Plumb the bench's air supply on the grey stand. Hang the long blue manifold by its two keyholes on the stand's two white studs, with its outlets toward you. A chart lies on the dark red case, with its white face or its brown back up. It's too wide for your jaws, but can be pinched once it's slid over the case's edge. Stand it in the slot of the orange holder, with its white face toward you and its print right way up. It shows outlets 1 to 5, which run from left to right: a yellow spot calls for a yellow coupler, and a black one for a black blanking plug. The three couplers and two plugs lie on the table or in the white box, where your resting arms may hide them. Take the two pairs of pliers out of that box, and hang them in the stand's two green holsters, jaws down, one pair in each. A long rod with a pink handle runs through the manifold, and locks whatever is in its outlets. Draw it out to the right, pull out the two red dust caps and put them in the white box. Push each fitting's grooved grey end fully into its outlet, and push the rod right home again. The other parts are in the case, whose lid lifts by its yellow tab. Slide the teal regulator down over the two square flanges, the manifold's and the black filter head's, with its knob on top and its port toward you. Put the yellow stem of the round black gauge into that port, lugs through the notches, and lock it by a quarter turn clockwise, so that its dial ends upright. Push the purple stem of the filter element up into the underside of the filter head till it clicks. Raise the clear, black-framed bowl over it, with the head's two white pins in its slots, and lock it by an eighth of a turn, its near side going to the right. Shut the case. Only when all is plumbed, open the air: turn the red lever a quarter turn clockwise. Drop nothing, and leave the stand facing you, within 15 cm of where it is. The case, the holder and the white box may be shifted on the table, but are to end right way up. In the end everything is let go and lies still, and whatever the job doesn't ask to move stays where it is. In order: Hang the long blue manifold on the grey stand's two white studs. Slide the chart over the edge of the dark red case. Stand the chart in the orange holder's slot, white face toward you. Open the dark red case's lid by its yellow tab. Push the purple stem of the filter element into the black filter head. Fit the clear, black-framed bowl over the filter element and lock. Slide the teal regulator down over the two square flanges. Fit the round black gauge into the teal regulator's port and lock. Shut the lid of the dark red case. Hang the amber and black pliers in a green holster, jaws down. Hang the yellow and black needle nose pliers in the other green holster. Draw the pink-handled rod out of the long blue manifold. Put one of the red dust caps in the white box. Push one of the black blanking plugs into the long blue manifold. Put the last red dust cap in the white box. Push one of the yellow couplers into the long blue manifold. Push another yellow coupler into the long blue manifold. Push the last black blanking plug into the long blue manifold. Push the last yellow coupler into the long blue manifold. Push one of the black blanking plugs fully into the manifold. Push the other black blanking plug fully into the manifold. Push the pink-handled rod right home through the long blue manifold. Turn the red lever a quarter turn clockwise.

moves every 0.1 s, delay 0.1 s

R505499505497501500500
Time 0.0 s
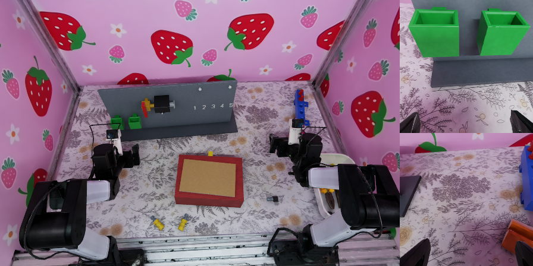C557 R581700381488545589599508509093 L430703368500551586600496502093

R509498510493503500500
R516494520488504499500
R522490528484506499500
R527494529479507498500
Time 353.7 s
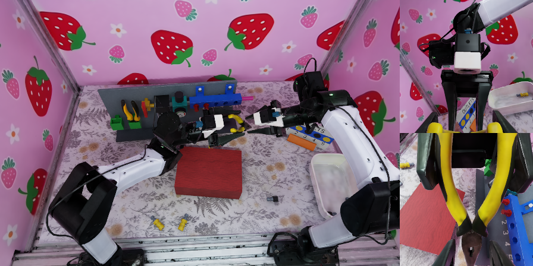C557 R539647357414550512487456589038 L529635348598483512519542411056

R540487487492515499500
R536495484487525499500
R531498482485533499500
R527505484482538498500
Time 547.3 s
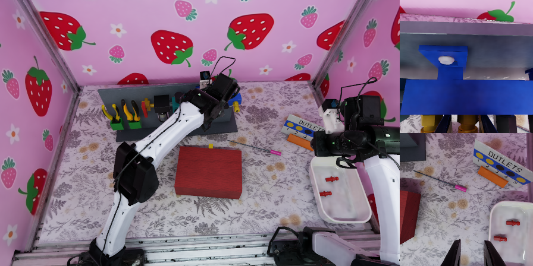C557 R587655344497587550600500505027 L506670392493575565599499512027

L503501489497502502500
L501501491498501502500
L500501491498501502500
L500501493
L500500495
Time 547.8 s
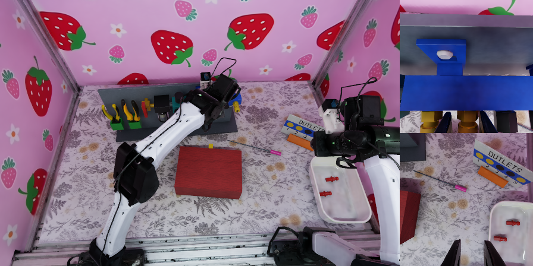C557 R587655344497587550600500505027 L506671391492576564599501511027

L499499497
L499498498
L499497499
L500495500
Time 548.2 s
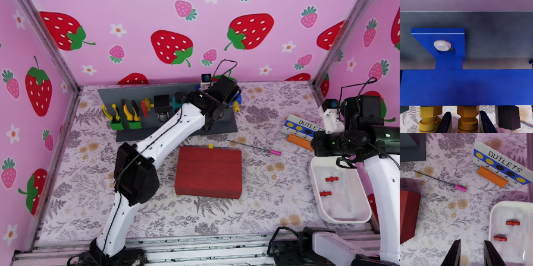C557 R587655344497587550600500505027 L506672390491577563599502511027

L500495500
L500494500
L500495500
L500494501
L500494501
L501496501
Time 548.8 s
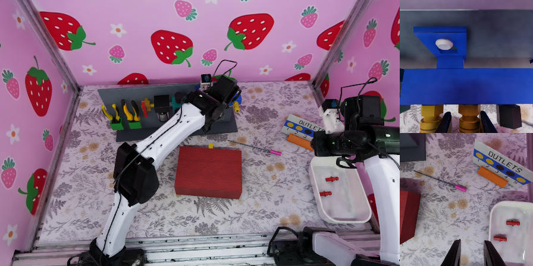C557 R587655344497587550600500505027 L506672390491577563599502511027

L501498501
L501498501
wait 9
L502495497
L503492494
L507481487503501500500
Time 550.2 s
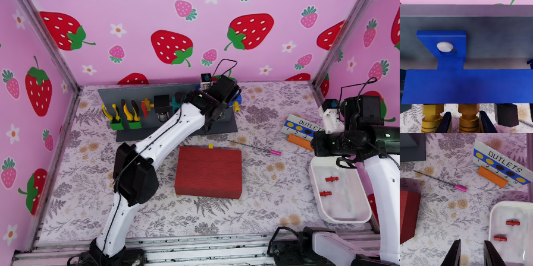C557 R587655344497587550600500505027 L506671390492576564599502511027

L509472480505501501500
L513475481512500502500
L516483486519500502500
L515498492522498503491
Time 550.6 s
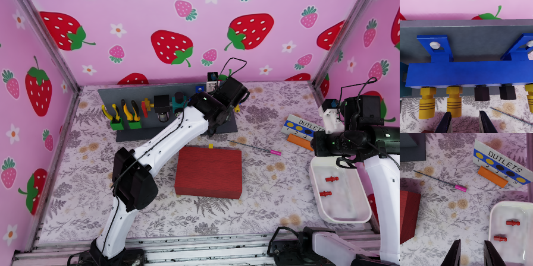C557 R587655344497587550600500505027 L512662383494569572600500507027

L515508499524498503491
L513514503523497502483
L508514503521497500487
L505508504518497498494
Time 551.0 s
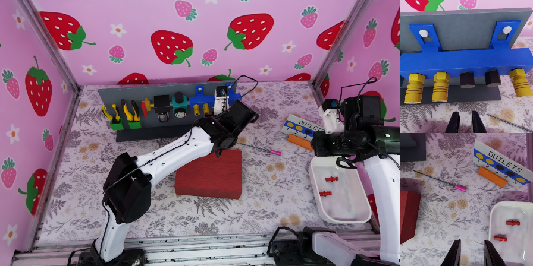C557 R587655344497587550600500505027 L516669380491554584600504508003

L501499509514497498496
L499494513510498498500
L497495514506498499500
L496503512503499500500
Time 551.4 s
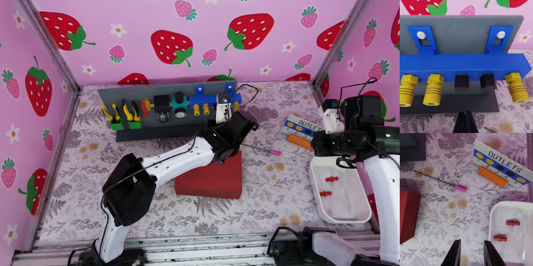C557 R587655344497587550600500505027 L518667382492543590600499509000

L495507511
L494510513
L493512513499499503500
L495513511499499503500
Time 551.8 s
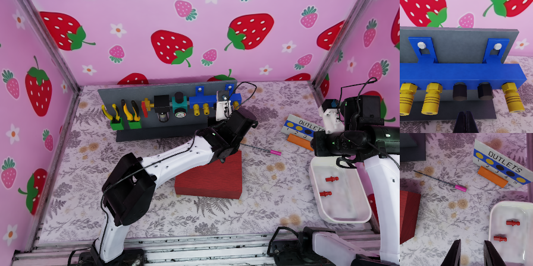C557 R587655344497587550600500505027 L517665384492541591599498510000

L498514508498500503500
L499514507498500503500
L499515506498500503500
L499515506498500503500
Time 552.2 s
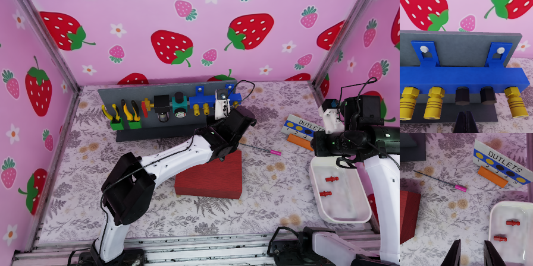C557 R587655344497587550600500505027 L517665384492541591599498510000

L499516506498500503500
L499516506498500503500
L499514504498500503500
L500509502
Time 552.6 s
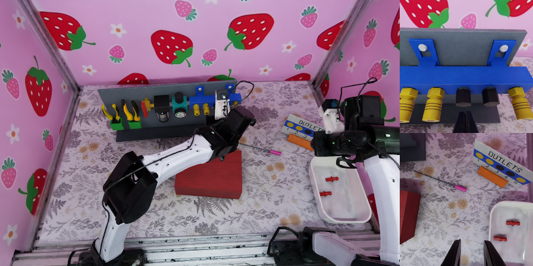C557 R587655344497587550600500505027 L516668386490542590599500511000

L501502500
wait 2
L501500500
L500500501
L500500504
L499500506
L498500509
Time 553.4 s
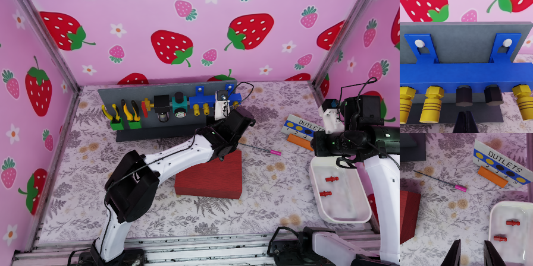C557 R587655344497587550600500505027 L516669386490542590599501510000

L498502510
L499503509
L500503509
L500502507500500499500
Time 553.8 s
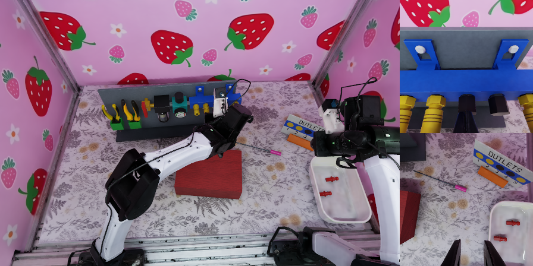C557 R587655344497587550600500505027 L515669389490542590599501511000

L500501506
L500501505
L500501505
L500501505
L500501505
L500501505
L500501505
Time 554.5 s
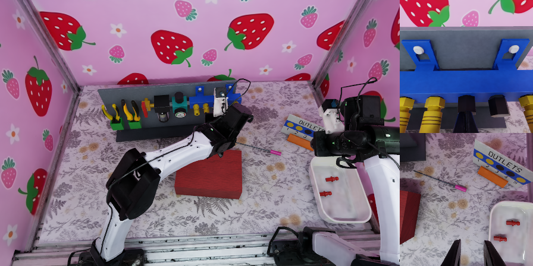C557 R587655344497587550600500505027 L515669389490542590599502511000

L500501505
L500501505
L500501505
L500501505
L500501505
L500501505
L500501505
L501501504
L501501503
L501501500
L502501498
L503501492
L505501487
L512501488
L516501490
L519501492
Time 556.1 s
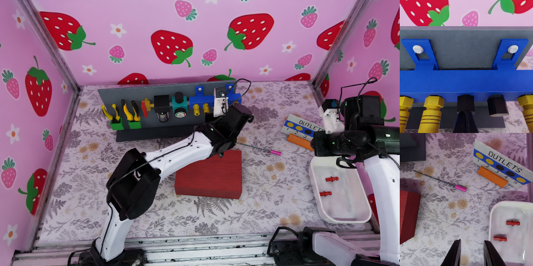C557 R587655344497587550600500505027 L517669389491542590599500511000

L514502492
L509503492
L506503493499498503500
L507502494499498503500
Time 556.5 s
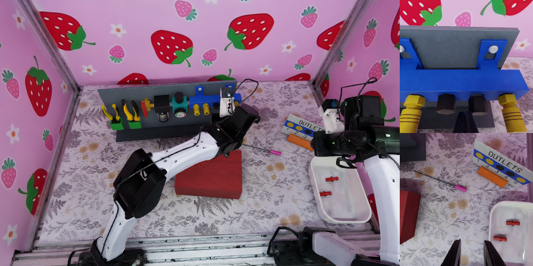C557 R587655344497587550600500505027 L522668390492541591599498510000

L508503493499499503500
L507504491499499503500
L506505493498499503500
L503506495498499503500
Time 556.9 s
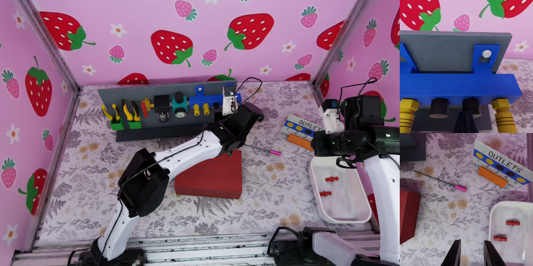C557 R587655344497587550600500505027 L523668390491540591599499511000

L502506495498499502500
L502507494
L502507493
L502507493
